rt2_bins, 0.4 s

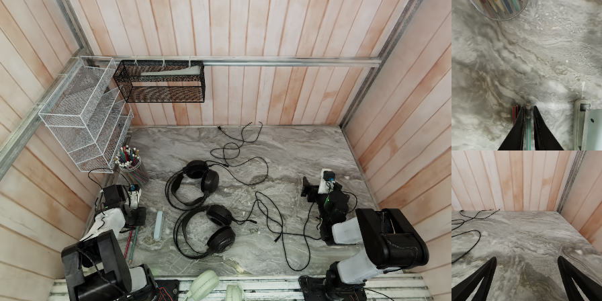R 364 -318 98, 97 -7 -21, -6 -100 3, 94. L 254 386 17, 37 -1 -93, 0 -100 1, 13. Camera -108 55 889, 62 -1 -79, -1 -100 0

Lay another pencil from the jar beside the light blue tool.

0 128 128 128 128 128 128 0 132 129 150 129 107 130 217
